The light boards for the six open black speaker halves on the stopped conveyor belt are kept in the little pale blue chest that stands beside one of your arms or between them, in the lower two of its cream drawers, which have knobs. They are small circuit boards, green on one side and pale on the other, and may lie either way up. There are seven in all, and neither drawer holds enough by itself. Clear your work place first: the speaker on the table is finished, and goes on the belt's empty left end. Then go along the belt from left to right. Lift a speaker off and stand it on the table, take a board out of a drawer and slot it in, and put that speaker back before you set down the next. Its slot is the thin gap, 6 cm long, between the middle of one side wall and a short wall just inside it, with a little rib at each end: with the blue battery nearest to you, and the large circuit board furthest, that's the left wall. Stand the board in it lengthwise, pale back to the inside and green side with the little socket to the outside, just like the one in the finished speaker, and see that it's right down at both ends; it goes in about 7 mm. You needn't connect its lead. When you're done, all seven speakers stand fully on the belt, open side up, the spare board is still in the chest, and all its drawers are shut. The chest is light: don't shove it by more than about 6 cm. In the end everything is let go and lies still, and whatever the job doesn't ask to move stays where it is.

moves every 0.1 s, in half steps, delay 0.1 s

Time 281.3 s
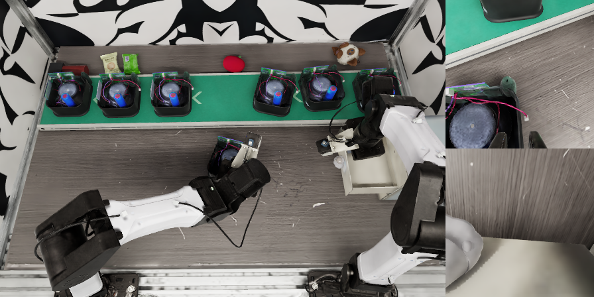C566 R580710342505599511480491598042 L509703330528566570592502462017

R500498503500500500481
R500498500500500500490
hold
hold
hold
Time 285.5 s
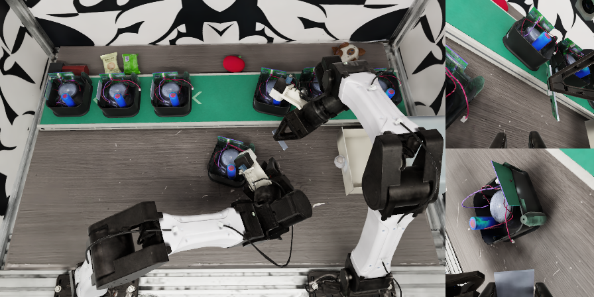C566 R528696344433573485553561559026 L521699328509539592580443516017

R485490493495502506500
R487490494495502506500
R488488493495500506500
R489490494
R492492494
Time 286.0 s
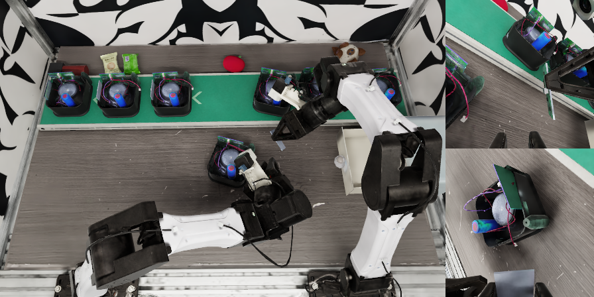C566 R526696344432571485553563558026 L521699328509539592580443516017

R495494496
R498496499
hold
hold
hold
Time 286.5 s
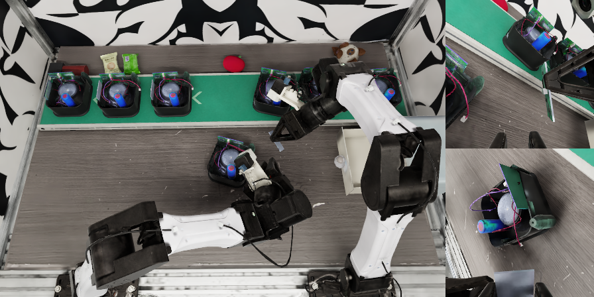C566 R526696343431570483552564556026 L521698328509539592580442516017

hold
hold
hold
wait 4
L509492502499498494507
L517484504499496492507
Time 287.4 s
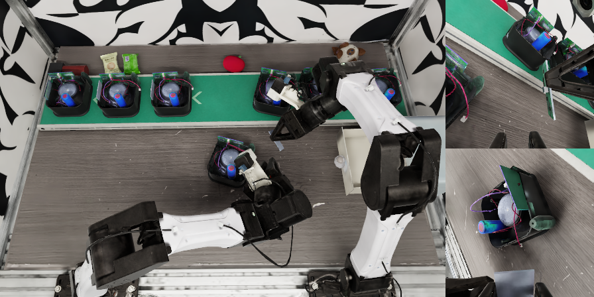C566 R525695343431570484552564557026 L521698328509539592580442517018

L529474506500492487500
L533468507499490486500
L525480507498490490500
L511492509497492495500
L495510512497494500500
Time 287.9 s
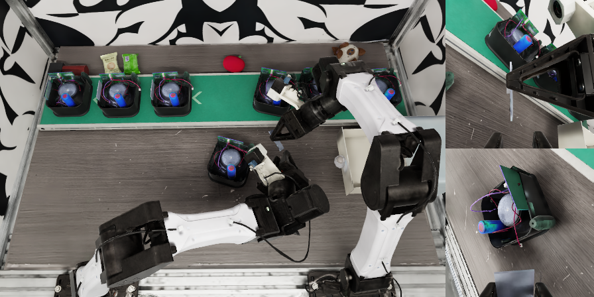C566 R525695343431570484552564557026 L528692329509537592572434519023

L490520515
L492520519
L494516521
L494510526
L495508525
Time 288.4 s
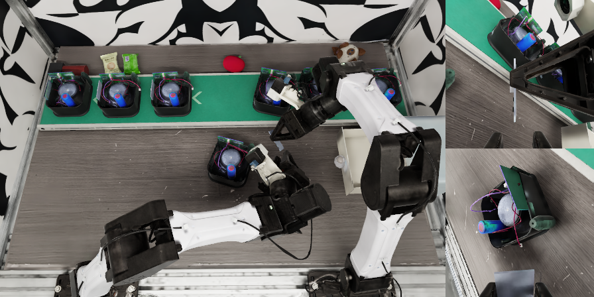C566 R525695343431570484552564557026 L528694330508538592573435521023

L498506524
L501508524
L502506520
L503504515
L502502510
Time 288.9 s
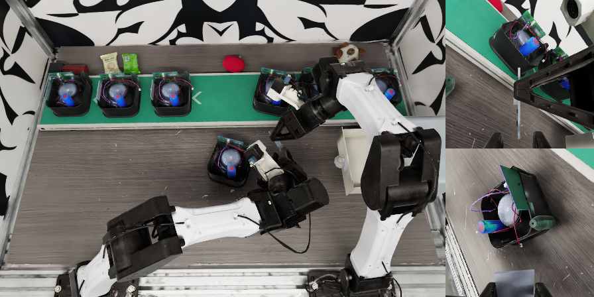C566 R525695343431570484552564557026 L527696333506538593573435522023

L504500508
L502502507
L502502504
hold
hold
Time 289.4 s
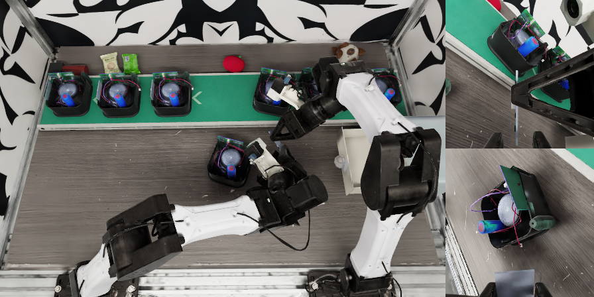C566 R525695343431570484552564557026 L528696335507538592573435521023

hold
hold
L500500500500500500477
L500500500500500500477
L500500500500500500492
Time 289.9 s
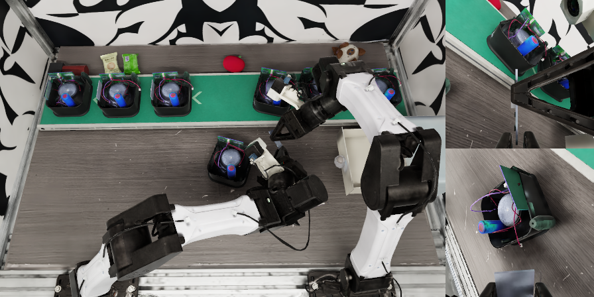C566 R526695343431570484552564557026 L528696335508538592573435521005

hold
hold
hold
R501500498500500500514
R501500498500500500510
R501500498500500500505
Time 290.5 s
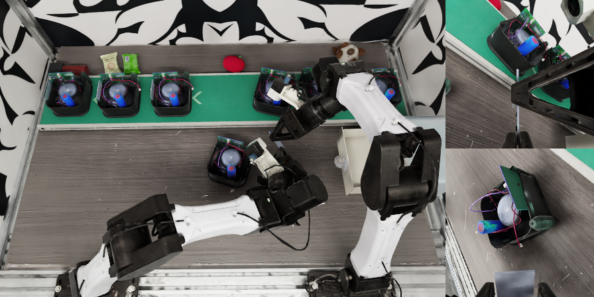C566 R526696343431570484552564557034 L528696335508538592573435521001

hold
R507494501
R513488503 L500498500
R523476503 L484496497496506505500
R532468505 L471494494494512511500
R534470502 L441492490488522518500
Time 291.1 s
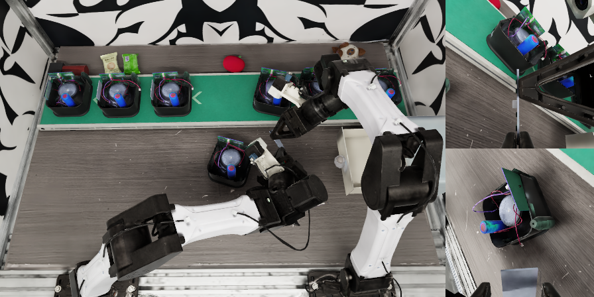C566 R527693344431570485552564557037 L528697334508539592574436521001

R531478497 L419474488484530523500
R519490490 L417458491482536522500
R512498489 L424454495479540522500
R508502491 L434472495478542526500
R505502494 L435492494475544534500
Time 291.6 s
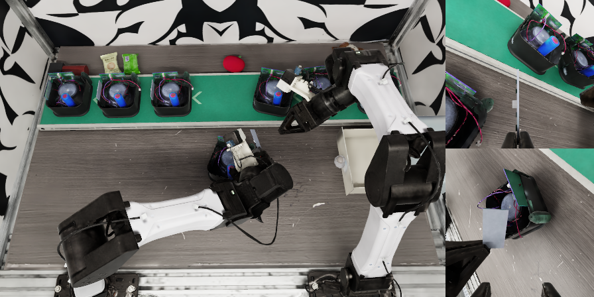C566 R530689345430570485552564557037 L513694335517551584585450514001

R505500497 L439504492472546537500
R505500497 L439504489471546538500
R504500498 L440502487471546538500
R504502498 L440502485471546538500
L444502483471546538500
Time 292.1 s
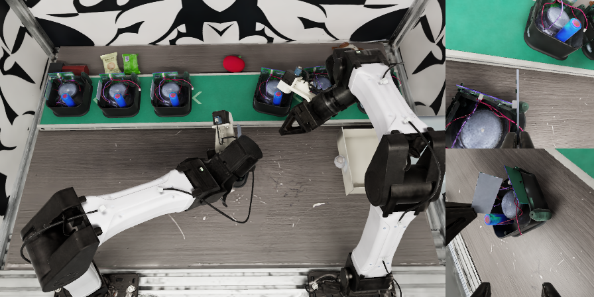C566 R531689344431570484552564557037 L501695337522568570595470499001

L447498485472546534500
L449498484472546534500
L446502481471544533500
L444506480471544533500
L448512478472542531500
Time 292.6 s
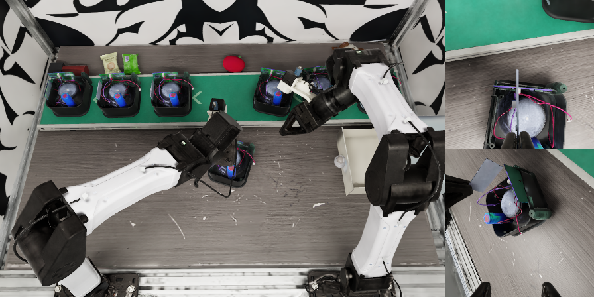C566 R531689344431570483551564557037 L491696339520584551597489479001

L459516477477532525500
L471526476481526520500
L477530478485520516500
L480528484487514513500
L480524489490510510500
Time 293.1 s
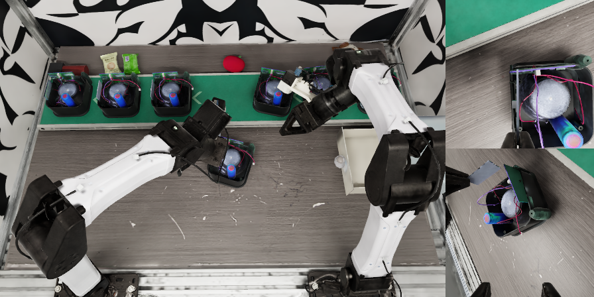C566 R531689344431570483551564557037 L485699337516591539593499463001

L485516490492506506500
L490516490493504505500
L492518491495502503500
L492524491
L492522491
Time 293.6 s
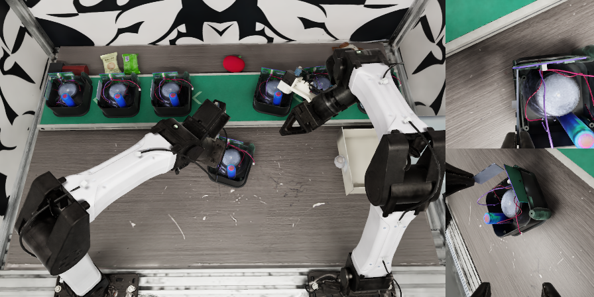C566 R531689344431570483551564557037 L484701337515592536592501460001

L492518491
L492516491
L492516491
L492516491
L492512491
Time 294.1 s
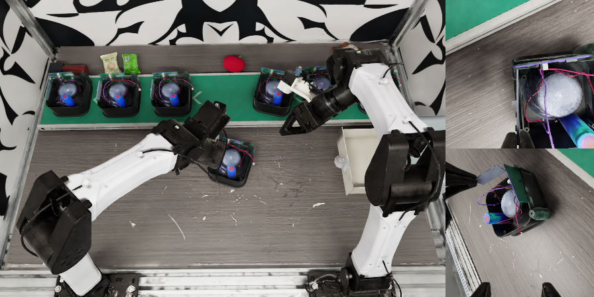C566 R531689344431570483551564557037 L483703337515592535591501459001

L495504496
hold
hold
hold
L499500494501492498500
L496504489500486497500
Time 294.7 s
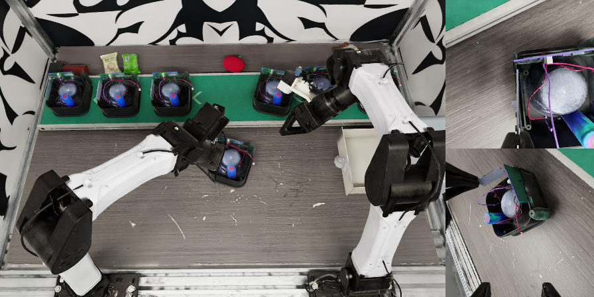C566 R531689344431570483551564557037 L483704336514593534592501460001

L495504488500484497500
L498500490503484497500
L501498496504486498500
L498500496506490499500
L497502497504494501500
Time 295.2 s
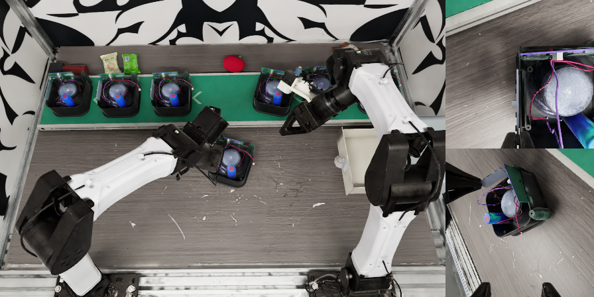C566 R531689344431570483551564557037 L482706335513593534594499467001

L495502496
L498500496
L498500493
L498500493
L498500493
L497500495
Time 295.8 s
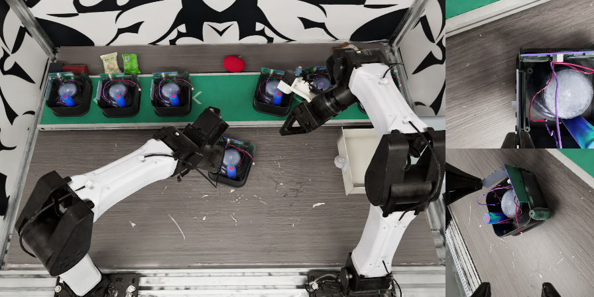C566 R531689344431570483551564557037 L482707335513593536595499468001

L495500496
L495500496
L495500496
L495500496
L495500496
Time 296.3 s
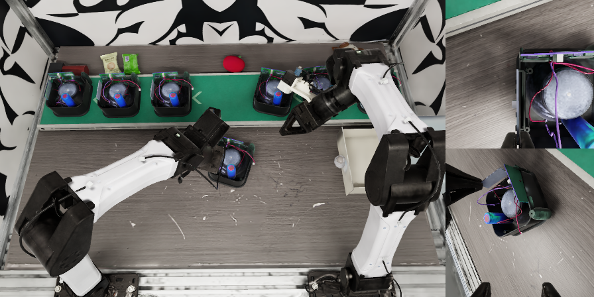C566 R531689344431570483551564557037 L482707335512592536595500469001

L497500495
L497500495
L495500496
L497500497
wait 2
L501498498
L504498498
L505496497
L508496496499500502500
L511496496
L514494496
L516494500
L517494501
L517496504
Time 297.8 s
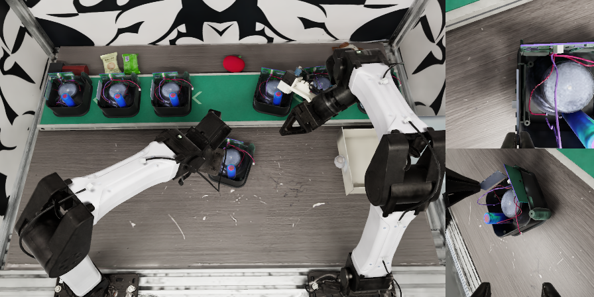C566 R531689344431570483551564557037 L482707333510593535595502469001

L516496505
L518498507
L516498508
L516502508
L517504511
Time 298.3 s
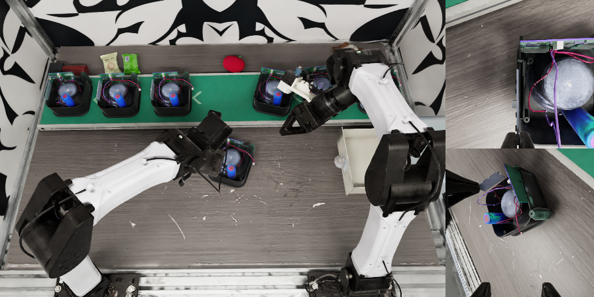C566 R531689344431570483551564557037 L482706333509593535595502469001

L514506511
L513508513
L514508511
L514508511
L514508511
L514508511
L514508511
L512508510
L509506508
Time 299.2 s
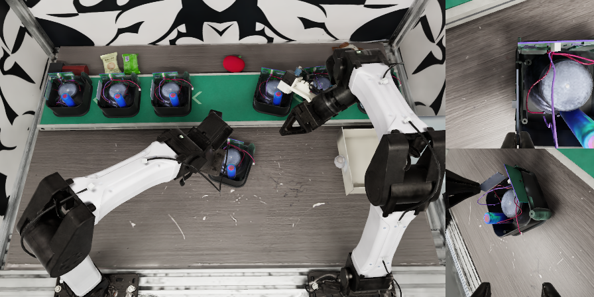C566 R531689344431570483551564557037 L483707333510593535595501469001

L506500505
L506494502
L505494504
L505494504
L503494503
L503494503
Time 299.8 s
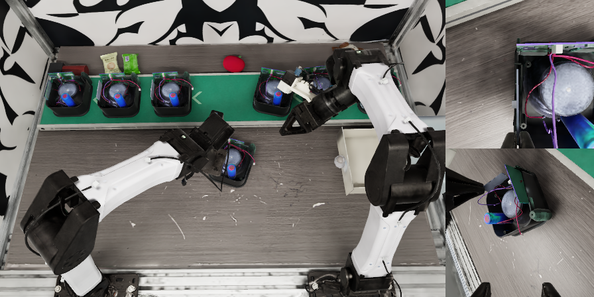C566 R531689344431570483551564557037 L483708334510593535595501469001

L502494501
L502494501
L502496501
L502494501
L502496501
L502496501
L499496502
L500496503
L502496501
L502496501
L502496501
L500496500
L500496503
L502496504
L502496507501502498500
L502498507
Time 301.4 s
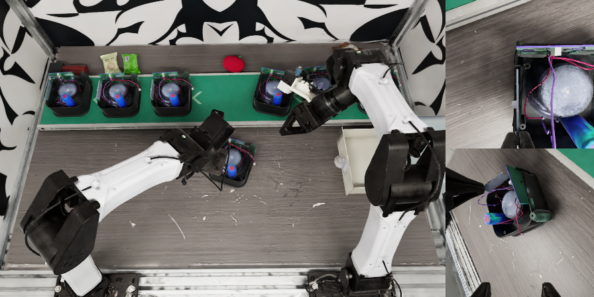C566 R531689344431570483551564557037 L484708334511593536595501469001

L499500507500504500500
L500500510
L498504509501502498500
L496508505503502500500
L493514502503500500500
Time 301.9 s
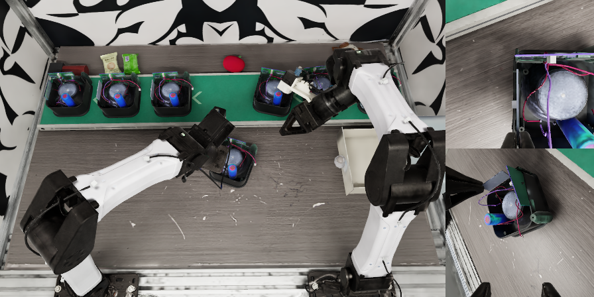C566 R531689344431570483551564557037 L485706336514592537594500466001

L487518497504500501500
L482524490504498501500
L480522486506498502500
L482514490510498500500
L484510492513496500500
